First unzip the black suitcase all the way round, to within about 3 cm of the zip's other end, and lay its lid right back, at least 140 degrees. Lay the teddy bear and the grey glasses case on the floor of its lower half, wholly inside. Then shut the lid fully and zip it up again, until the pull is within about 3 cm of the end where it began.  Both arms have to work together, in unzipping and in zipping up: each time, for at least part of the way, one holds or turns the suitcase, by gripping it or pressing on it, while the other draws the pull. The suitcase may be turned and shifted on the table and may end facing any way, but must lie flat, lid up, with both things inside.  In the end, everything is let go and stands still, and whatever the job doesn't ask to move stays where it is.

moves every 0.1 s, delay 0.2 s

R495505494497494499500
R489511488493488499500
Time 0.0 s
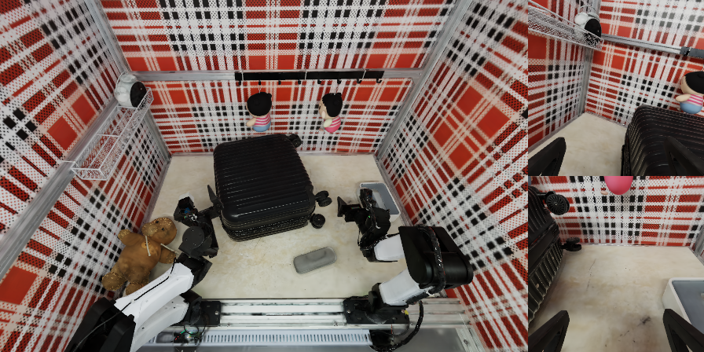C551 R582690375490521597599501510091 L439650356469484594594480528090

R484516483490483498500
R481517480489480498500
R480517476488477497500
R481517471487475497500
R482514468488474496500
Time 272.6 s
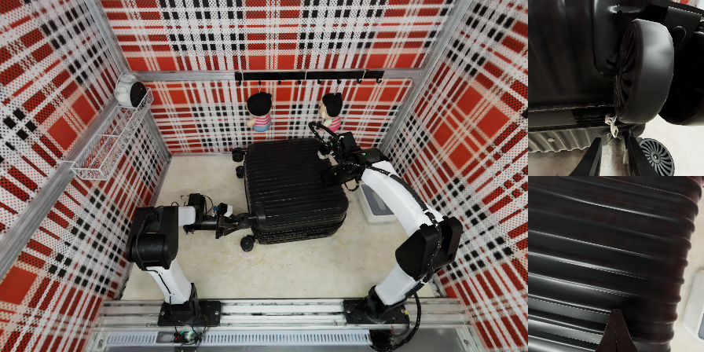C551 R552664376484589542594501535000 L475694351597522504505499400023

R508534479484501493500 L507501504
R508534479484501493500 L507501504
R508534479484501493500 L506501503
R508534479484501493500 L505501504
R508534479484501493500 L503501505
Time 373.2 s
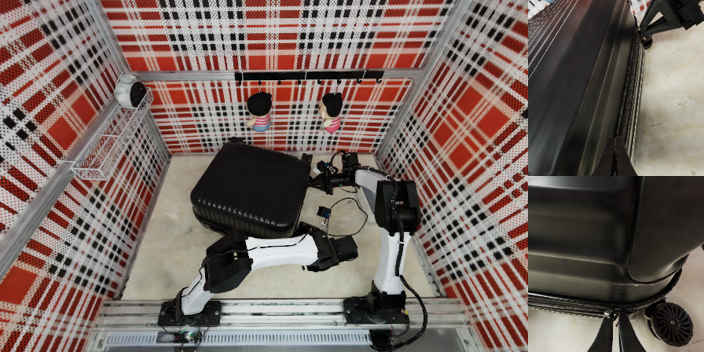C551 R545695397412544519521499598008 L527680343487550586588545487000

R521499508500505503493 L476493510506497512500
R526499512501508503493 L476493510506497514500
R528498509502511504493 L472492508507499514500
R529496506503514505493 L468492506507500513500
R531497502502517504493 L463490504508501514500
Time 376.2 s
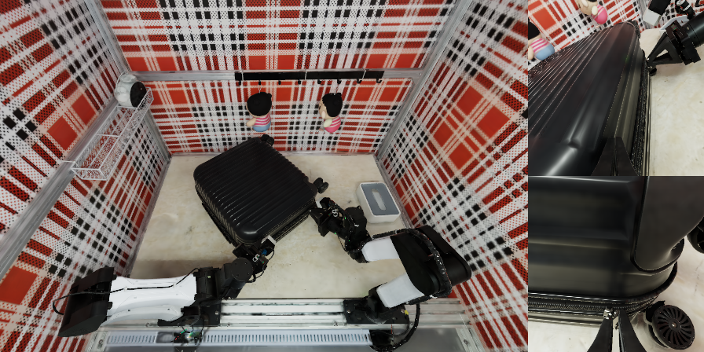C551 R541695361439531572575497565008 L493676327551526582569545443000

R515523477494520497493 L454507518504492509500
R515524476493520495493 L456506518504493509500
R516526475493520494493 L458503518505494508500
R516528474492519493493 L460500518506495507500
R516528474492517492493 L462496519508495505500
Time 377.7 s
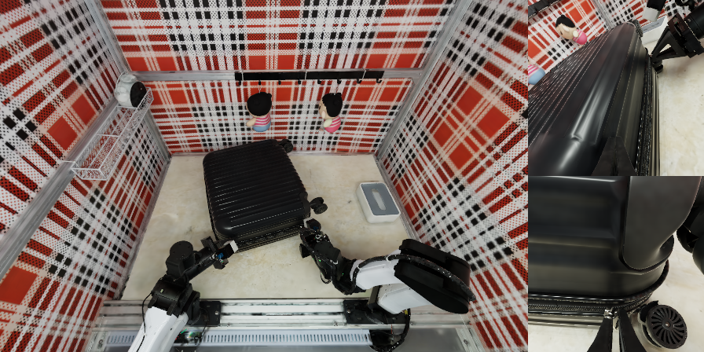C551 R531695344471531590595495532008 L470676328575523562542556429000

R502519479497508490493 L473498520509503515500
R498518478497507491493 L472499521507503515500
R496517478498506491493 L471500523506501516500
R494515478498505491493 L471499524506500516500
R492514477498504492493 L471499526507499517500
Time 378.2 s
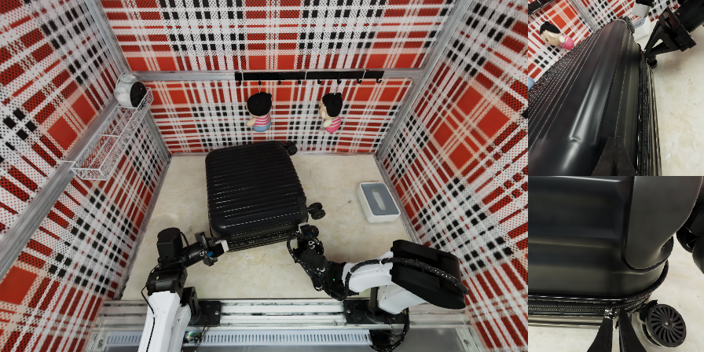C551 R526695339481531593597494522008 L465676329581529550527557423000

R490513477498502492493 L469498528507497518500
R488512476498501492493 L468497531508496518500
R485512476498500493493 L468496532510496518500
R483511475497499493493 L468495533511497518500
R482510474497498493493 L468494535512498517500
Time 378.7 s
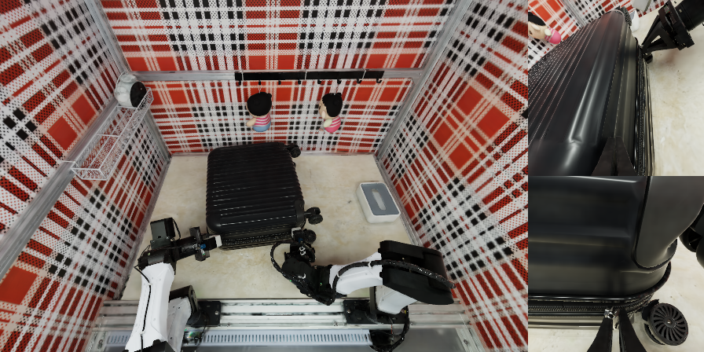C551 R521695336491530595599493512008 L460676331582537544521552417000

R481510473496498494493 L468494536513498516500
R479509472496498495493 L468493538513497516500
R477508472495498495493 L467492540514497516500
R473506472495496497493 L468493538512496516500
R469504472495495499493 L470494537510496514500
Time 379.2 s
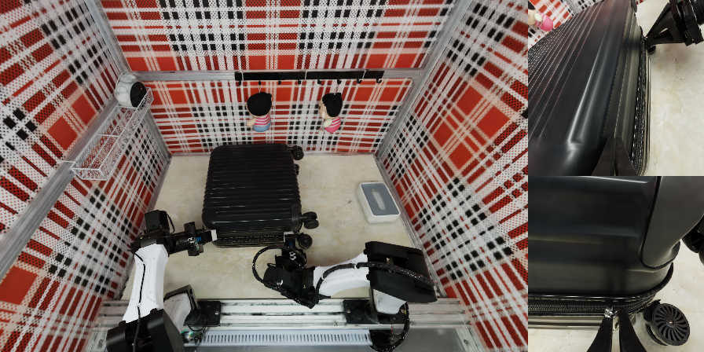C551 R515695333499528596600492503008 L455676334578546542517549414000

R472503477495494501493 L476499528507497512500
R475502482495493503493 L481503521505498510500
R478501485494493504493 L485506516503498507500
R478500487494493505493 L487508512501498506500
R478500488494493505493 L488508512501498505500
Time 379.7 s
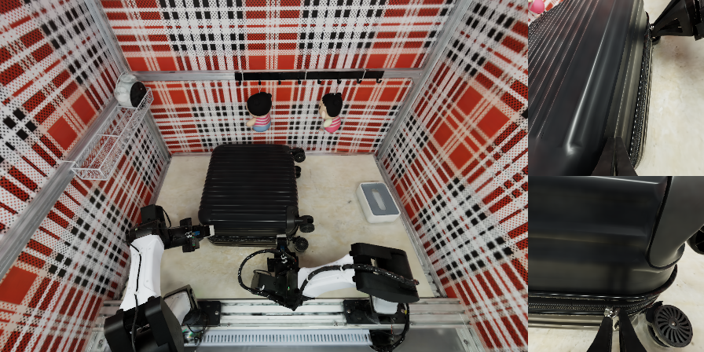C551 R511695331503528596600492500008 L451676335574554541515545412000

R478500489495493506493 L491507510500499503500
R478500491495494506493 L494506508499499501500
R479499493495494507493 L496506505498499499500
R479499495495495507493 L498506503498499498500
R480499497495495508493 L500506501496499497500
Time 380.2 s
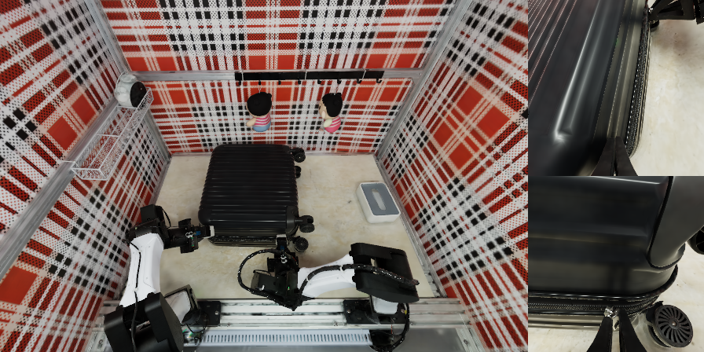C551 R511695331503528596600492500008 L449680335569561540514543411000

R480499496495495508493 L502505501496500495500
R480499496495495507493 L504503500497500494500
R481499496495495507493 L505502500497501493500
R481499496495495507493 L505501500498501493500
R481499496495495507493 L505501500498501493500
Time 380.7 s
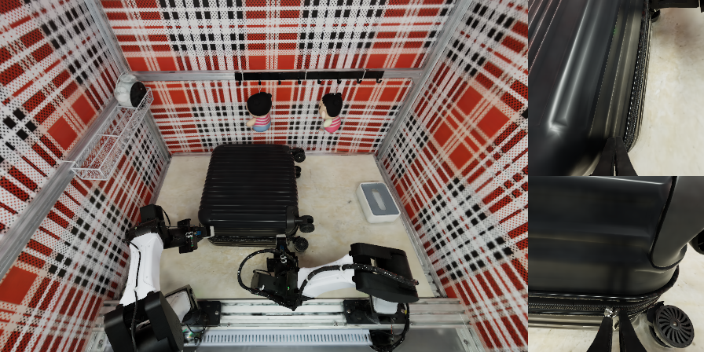C551 R510695331502528596600492500008 L447681336567563540514542410000

R481499496495496507493 L505501500498501493500
R482499496495496507493 L506500500498501493500
R482499496495496507493 L506498500500501494500
R482499496495496507493 L505497500500501495500
R484499496495496507493 L504497500501500497500
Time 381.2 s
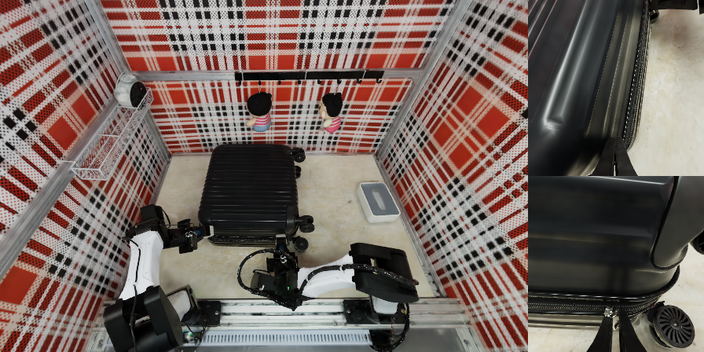C551 R510695331502528596600492500008 L448682336568562538515539409000

R487499497496497506493 L503497500
R491500497498498505493 L503497501
R494500497498498504493 L502497501
R496499497499499503493 L501497501
R497500498 L501497501
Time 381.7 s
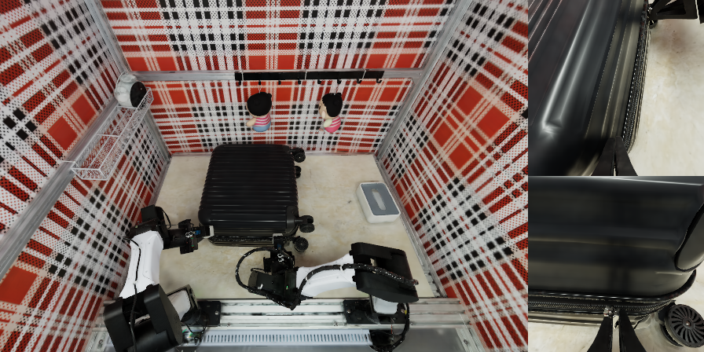C551 R507695331499531595600495503008 L448682335570561538515539409000

R498500498 L501497501
R498500498 L500498501
R498500498
R499500498
R499500498
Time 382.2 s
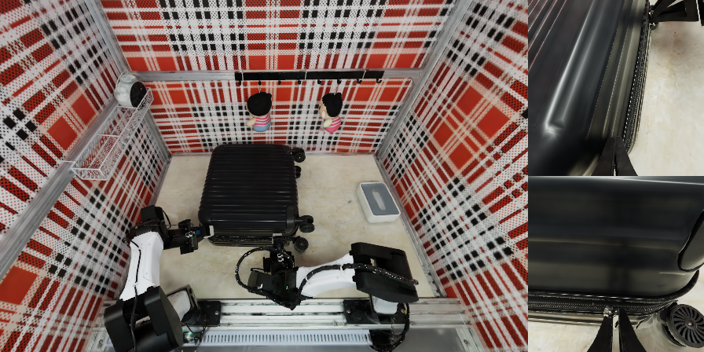C551 R506695331498532595600496503008 L448682335570560539516539409000

R499500498 L502494487496498498500
R499500498 L504489473492494496500
R499500498 L507486462489493495500
R499500498 L506486466486490496500
R499500498 L505488474484488496500
R499500498 L503487483485486496500
R499500498 L500485488486484497500
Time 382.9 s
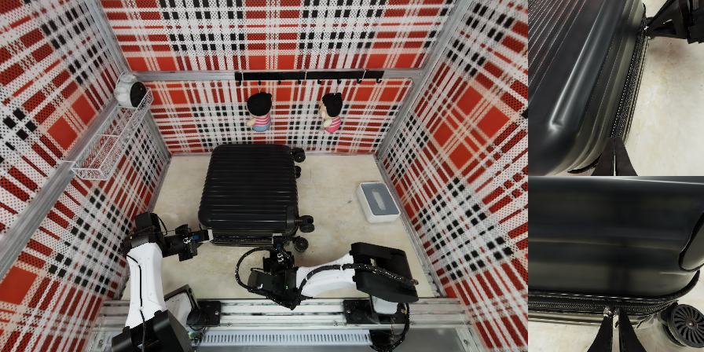C551 R506695331498532595600496503008 L450676328569558543525536410000

R499500498 L498484493487483498500
R499499498 L497484498487482499500
R499500498 L496485502488482500500
R499500498 L495486504489481501500
R500500498 L494480514491477501500
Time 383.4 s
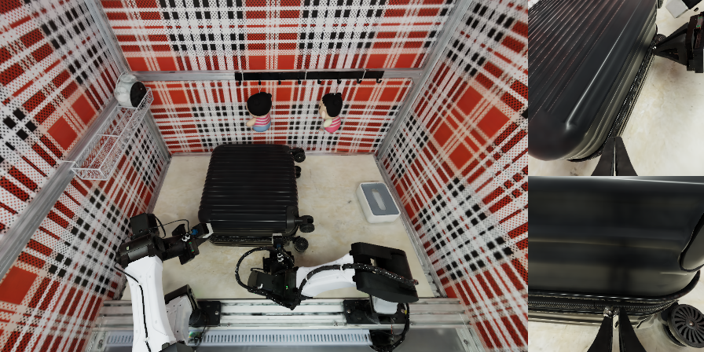C551 R506695331498532595600496503008 L452667326565558549542527413000

R500500498 L494474523492473501500
R500500498 L492478523494476501500
R500500498 L491478531495473500500
R500500498 L491479538495470499500
R500500498 L491483532497476500500
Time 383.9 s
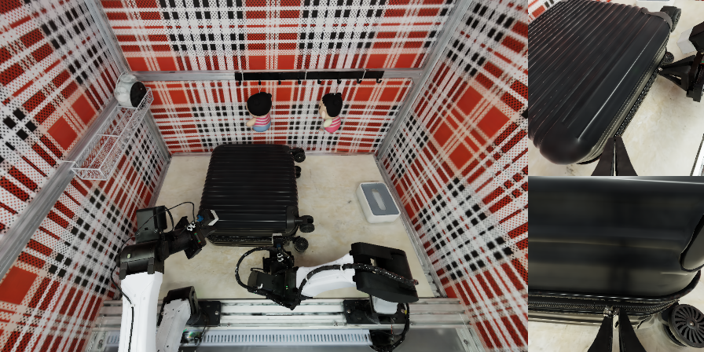C551 R506695331498532595600497504008 L455658329558559556557519420000

R500500498 L491482538498473499500
R500500498 L490483542498471499500
R508500500500503500493 L498483545499471497500
R515501502501505499493 L497484549500469496500
R521501502501508498493 L496490551501467495500
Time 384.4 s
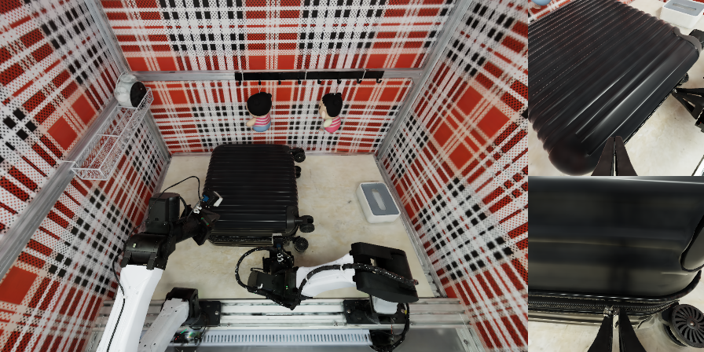C551 R506695331498532595600497504008 L461653338551561560571508430000

R526501501501511497493 L497491553502467495500
R529501501501513497493 L497496550504470496500
R533501501503514497493 L497498547505474497500
R532500502504513497493 L495503537506480499500
R529499502505512498493 L494511529505485501500
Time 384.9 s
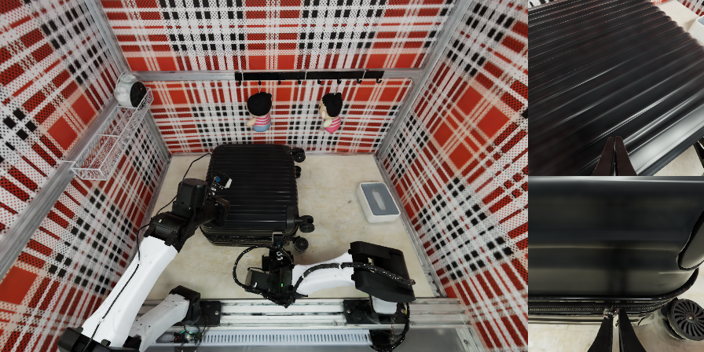C551 R506695331503536593600499497008 L466657352540564566587497450000

R524499503507507498493 L491517519505489503500
R519498504509502499493 L490519513504491504500
R520498504510499499493 L489518509503492505500
R520498504510498499493 L489516507502493505500
R517497504509498500493 L486520501498494507500
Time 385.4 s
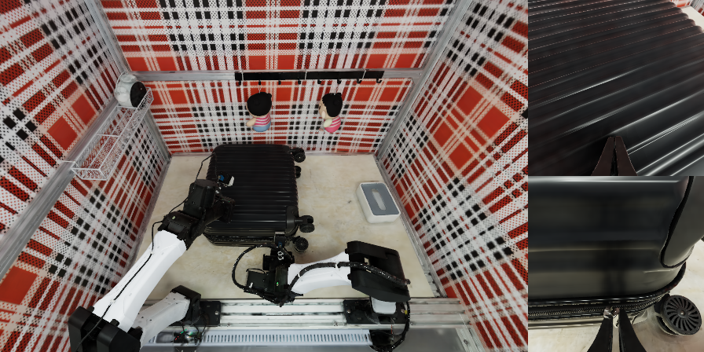C551 R509695331505534594600499495008 L467664356537563568590495456000

R515497504508498500493 L483527495493494509500
R515497504507498500493 L482530491489494511500
R515497504507498500493 L481533488487494512500
R514497504506497500493 L481531488480494515500
R514496504505497501493 L481529489473494518500
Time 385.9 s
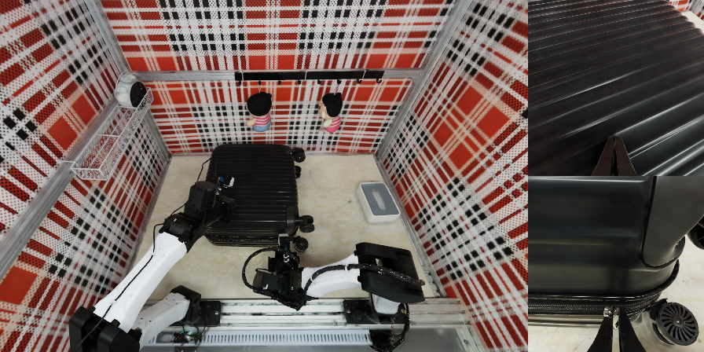C551 R511695331498529596600499503008 L468664356538561569590495456000

R514496504504498501493 L481528488471494519500
R512496504503499501493 L480528486473495518500
R511496504503499501493 L479529484475495518500
R512496504502499501493 L479529484476496518500
R512496504502499501493 L479529483475496518500
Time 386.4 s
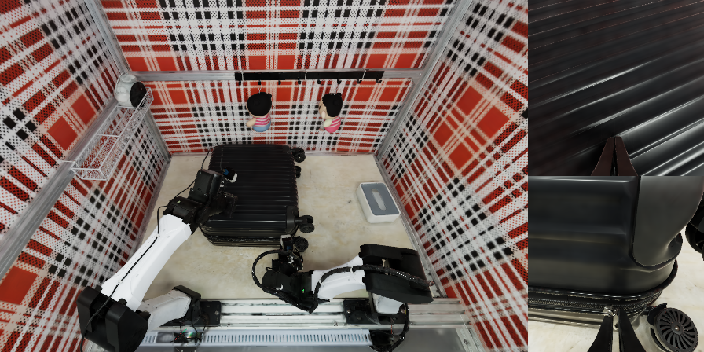C551 R512695331492526596600498509008 L468664357532577556590494457000

R512496504502499502493 L479529482475496518500
R511495505502498502493 L479529482475496518500
R512495505501498502493 L479529482475497519500
R512495505501496502493 L478529482479497517500
R511495505501494502493 L478529482482497516500
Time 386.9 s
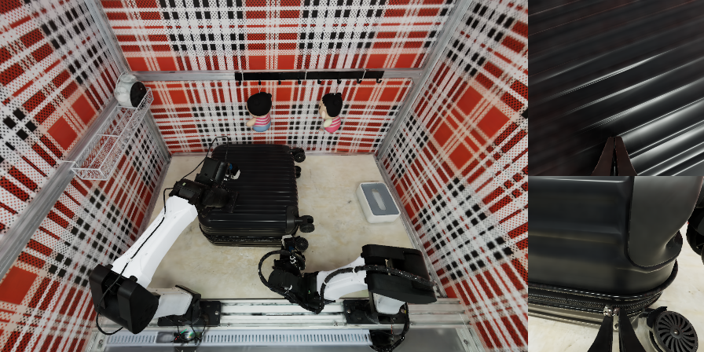C551 R513695331486526596599498515008 L468664357526587542591493458000

R511494505502491502493 L478529482485497515500
R509494505502488502493 L478528482486497515500
R508493505502485502493 L479529482486497514500
R506493504501482502493 L479529482486497514500
R506494504501485502493 L479528482486497514500
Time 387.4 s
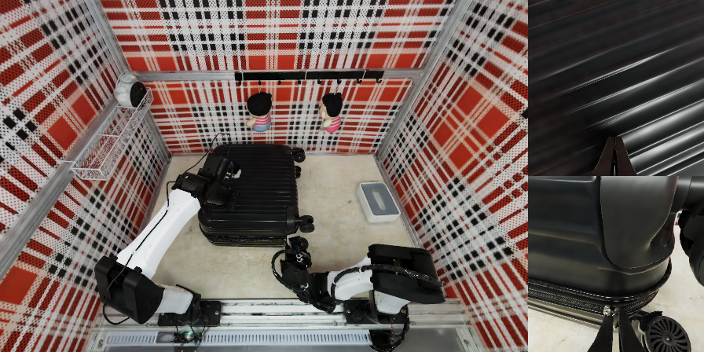C551 R517695332476525594597498525008 L468664357525588540591493458000

R504495502501488502493 L478528482486497515500
R502496502501491502493 L478528482486497515500
R503497502500492502493 L478529482486497515500
R504498502500492501493 L478529482486497514500
R505499502500493501493 L479528482486497514500
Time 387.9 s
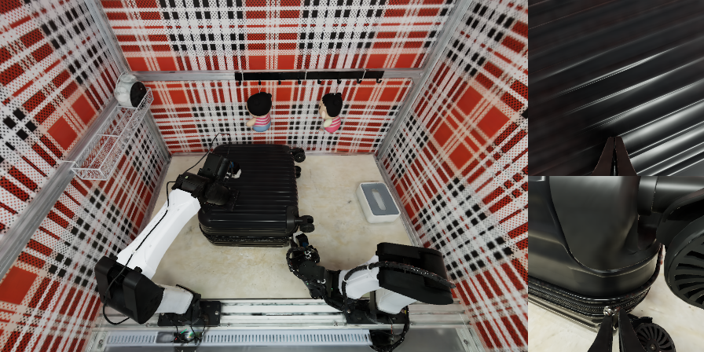C551 R521695334468525591594497534008 L468664357525588540591493458000

R505500501500494501493 L479529482486497515500
R503500500500495501493 L478528482486497515500
R502500499500495501493 L478529482486497514500
R502500498500496501493 L478528482486497514500
R502500498500496501493 L479529482486497514500
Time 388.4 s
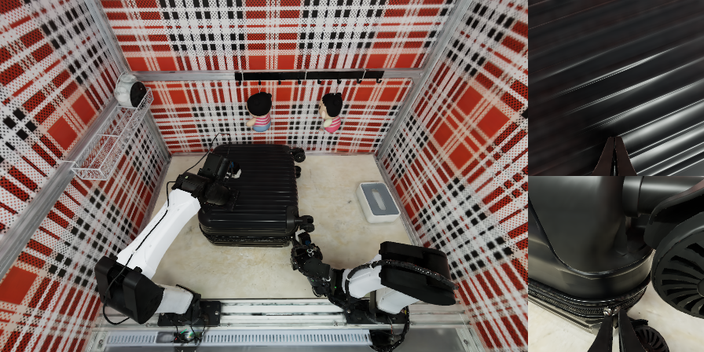C551 R522695335466525590593497536008 L468664357525588540591493458000

R501500498499496501493 L479529482486497515500
R502500498499496501493 L478529482486497515500
R501500498499497501493 L478528482486497515500
R500500498 L478528482486497514500
R500500498 L479529482486497514500
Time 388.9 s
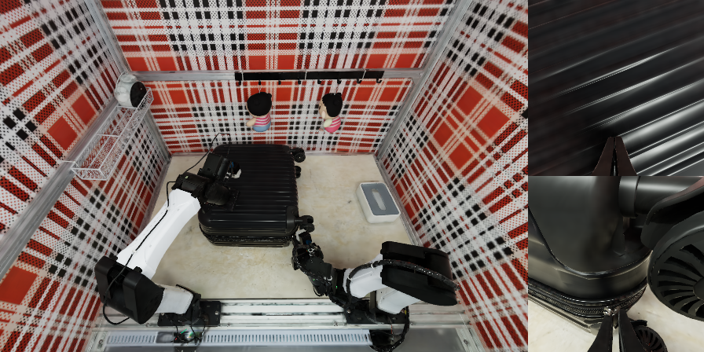C551 R522695335464526590592497538008 L468664357525588540591493458000

R500500498 L479529482486497514500
R496499499500494502493 L478528482486497515500
R492498501500489502493 L478529482486497515500
R492497503501486502493 L478529482486497515500
R492497503500484502493 L479528482486497514500
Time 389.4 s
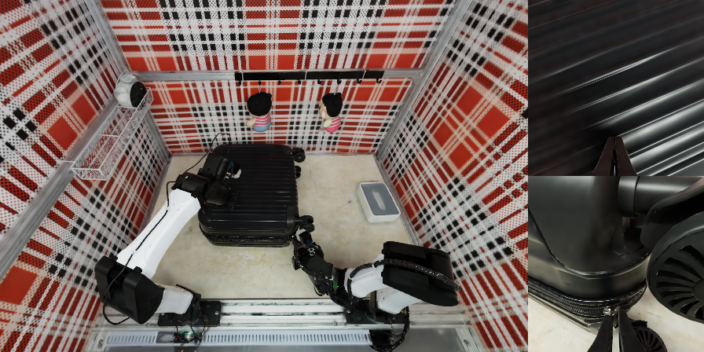C551 R523695335461525589591497541008 L468664357525588540591493458000

R492495502501484503493 L478528482486497514500
R491493501502483504493 L478528482486497514500
R490492499503483505493 L478529482486497515500
R489491498504482506493 L479529482486497515500
R488493498504483506493 L478528482486497515500
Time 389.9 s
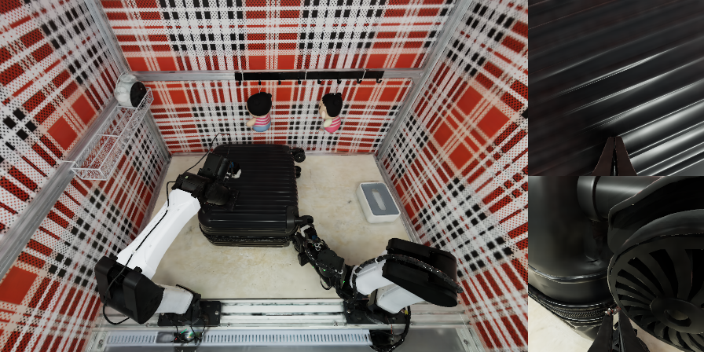C551 R526695339452525584586497550008 L468664357525588540591493458000

R488494499504483505493 L478528482486497514500
R488494499503484505493 L479529482486497514500
R488495497503483505493 L478529482486497514500
R488496495502483504493 L478528482486497515500
R488497493501482504493 L478529482486497515500
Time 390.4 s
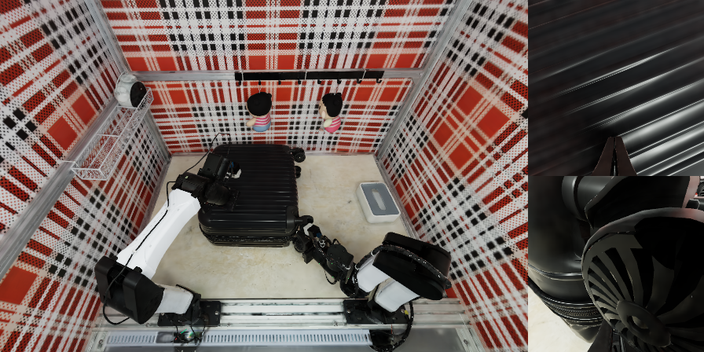C551 R527695341442521578580497560008 L468664357525588540591493458000

R488498492500482504493 L478528482486497515500
R489498492500482504493 L478528482486497514500
R489498492500482504493 L479528482486497514500
R490498492500482503493 L479528482486497514500
R490498492500482503493 L478528482486497515500
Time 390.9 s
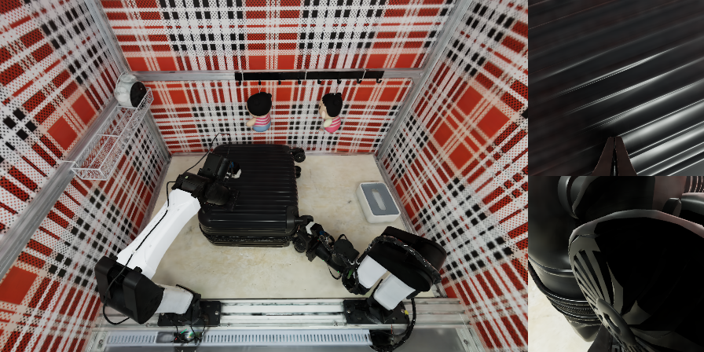C551 R527695341431519570571497570008 L468664357525588540591493458000

R489499494500482503493 L478529482486497515500
R488499496500483504493 L478529482486497515500
R488499497500483504493 L478528482486497514500
R488499497500483504493 L479529482486497514500
R489499496499482503493 L479528482486497514500
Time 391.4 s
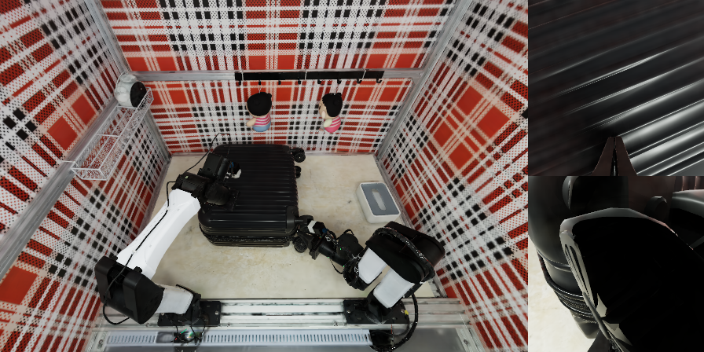C551 R527695342422517561561497579008 L468664357525588540591493458000

R490499495499481503493 L478528482486497515500
R490499494499481504493 L478529482486497515500
R490500494499480504493 L478529482486497515500
R490500493499480504493 L479529482486497514500
R491500493499479504493 L478528482486497514500
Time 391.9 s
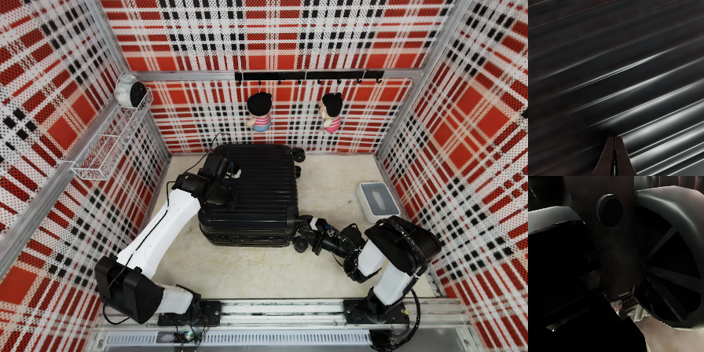C551 R528695344416515551552498586008 L468664357525588540591493458000

R492501492498479504493 L478529482486497514500
R493501495498480504493 L478529482486497515500
R493501496497483503493 L478528482486497515500
R494501497497486503493 L478529482486497515500
R495501498496489502493 L479529482486497514500
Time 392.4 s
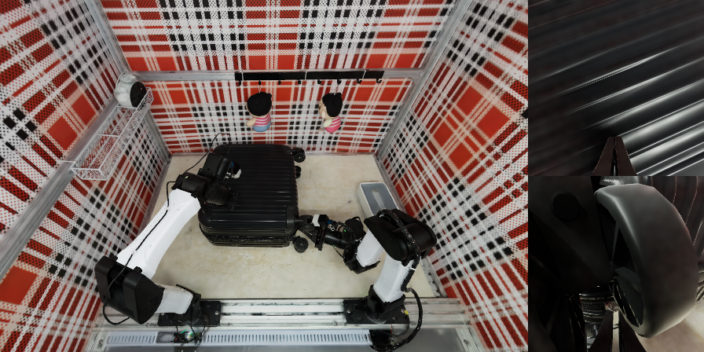C551 R529695347409513539539497592008 L468664357525588540591493458000

R495500499497492502493 L479528482486497514500
R495500501497495502493 L479529482486497514500
R496500501497496502493 L478528482486497515500
R496500501497496502493 L478529482486497515500
R496500500497496502493 L478528482486497515500
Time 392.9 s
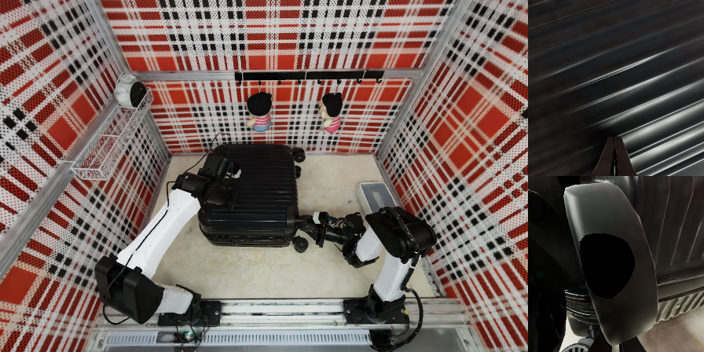C551 R529695348407513536536497593008 L468664357525588540591493458000

R496500500497497502493 L478528482486497514500
R496500500497497502493 L479528482486497514500
R500500500500500500493 L479528482486497514500
L478529482486497515500
L478529482486497515500
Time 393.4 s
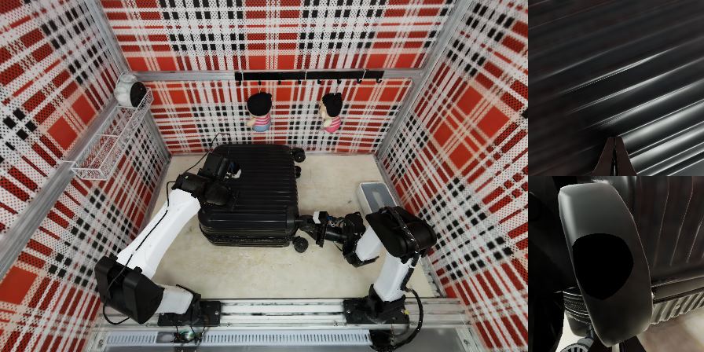C551 R529695348407513535535497594008 L468664357525588540591493458000

L478529482486497515500
L478528482486497514500
L479529482486497514500
L479528482486497514500
L478528482486497515500
L478529482486497515500
L478529482486497515500
L479529482486497514500
L479528482486497514500
R500500500500500500525 L482519484492500511500
R500500500500500500525 L485509487499503508500
R509500497499501500519 L487501489505505506500
R521501498496503500500 L491491491510507503500
R529502496495504500500 L495484493511506502500
R532503495493504500500 L498478498513505501500
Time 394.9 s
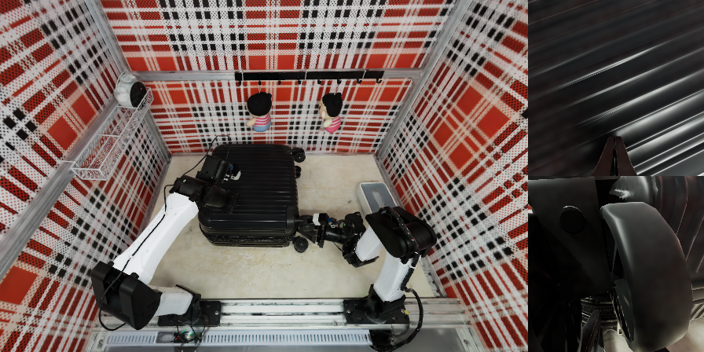C551 R529693346406510531531492595031 L468664354528587541589493454000

R522508495491503499500 L498478496509501501500
R512510496490502499500 L496482493504498503500
R506512499490502499500 L495486494501497504500
R505514501489504500500 L493488492498495505500
R505513502490504500500 L491490492497493506500
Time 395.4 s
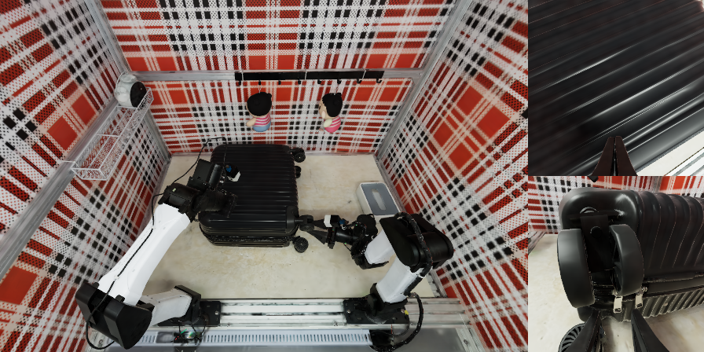C551 R536691344406509532531489595031 L469657350534583545586492450000

R505512503490505500500 L490494492496493507500
R505511503491504500500 L489497493496493507500
R504509504492504499500 L487499495495492508500
R503507504494504499500 L487499496495492508500
R502505502496502499500 L488498496496492509500
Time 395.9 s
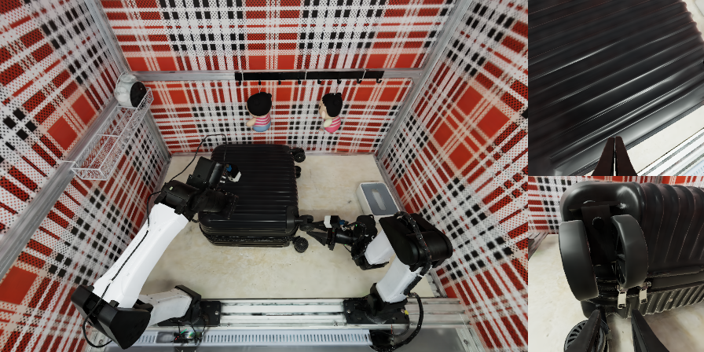C551 R537693344406511532532494595031 L470654345534585540587488452000

R501501501 L487500499498493509500
L487501501499494509500
R500498501 L487502504500495508500
R500497501 L488501506501496508500
R500497501 L488500507502496508500
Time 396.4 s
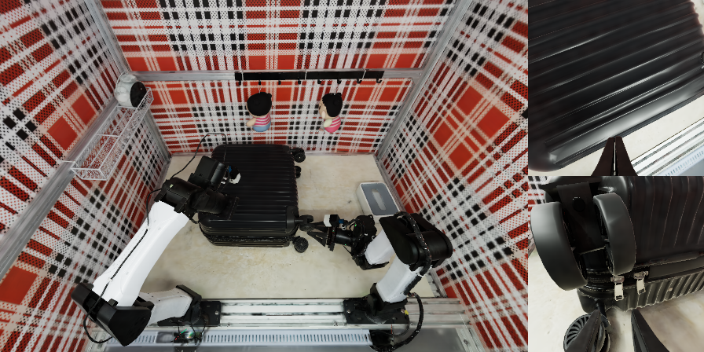C551 R537695344407513534534499594031 L470654343532588536589486456000

R500496501 L488499507503496508500
R499496501 L489499507503496507500
R499497501 L491500505502497505500
R499498500 L494500503502498504500
L497501502
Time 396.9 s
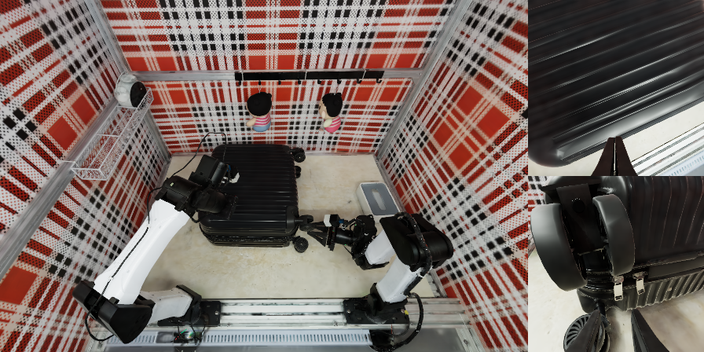C551 R537695344407513534534499594031 L468653344527589538590491458000

L498500501
hold
hold
hold
hold
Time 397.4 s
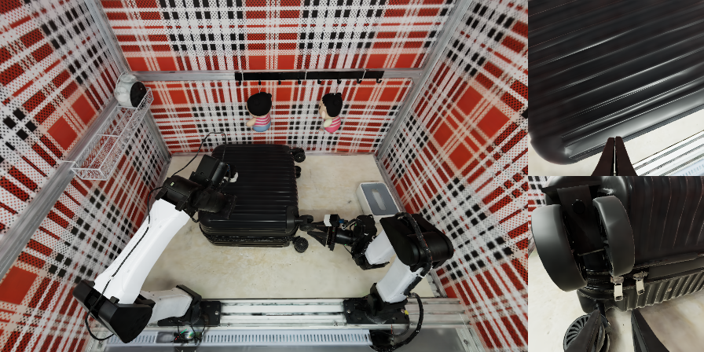C551 R537694344407513534534498594031 L467654344524589539591494459000

L501500500500501499540
L501500500500501499540
L501500500500501499540
L501500500500501499540
L501500500500500500540
L501500499500501500525
L501500500500501500508
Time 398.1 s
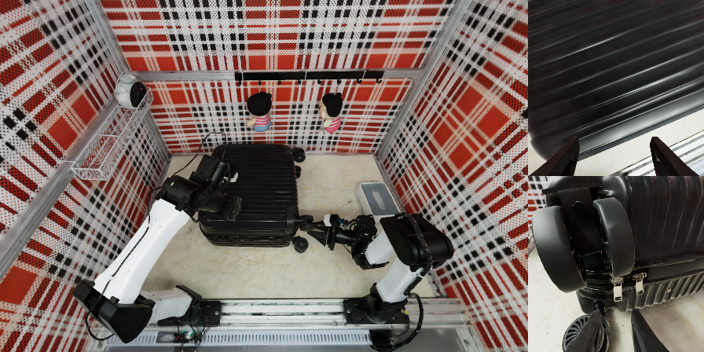C551 R537694344407513534534498594031 L467654344524589539591494459081

hold
hold
hold
hold
hold
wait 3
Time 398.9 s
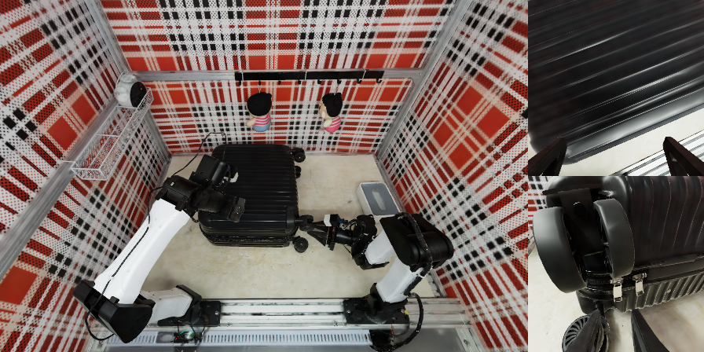C551 R537694344407513534534497594031 L467654344524589539591494458089

hold
hold
hold
hold
hold
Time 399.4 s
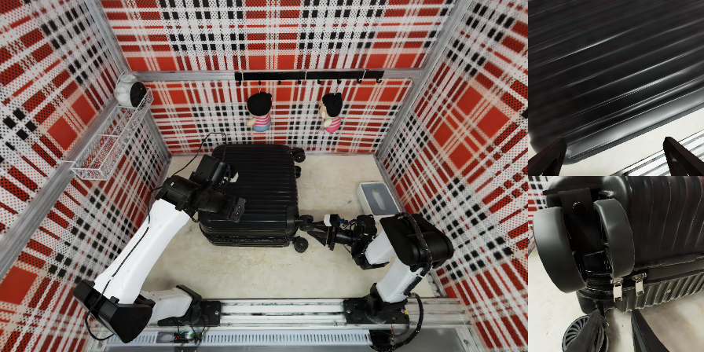C551 R537694344407513534534497594031 L467654344524589539591494458089

hold
hold
hold
hold
hold
